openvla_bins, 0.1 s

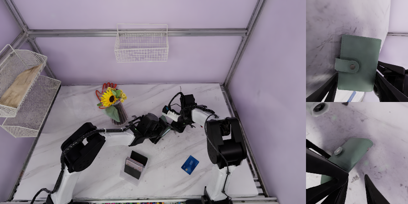R 110 128 968, -40 36 84, 51 -68 53, 34. L 58 151 954, 60 5 80, 50 -81 -32, 79. Camera 882, 0 -63 -78

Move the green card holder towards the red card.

134 125 127 128 128 128 89 128 128 128 129 128 128 116
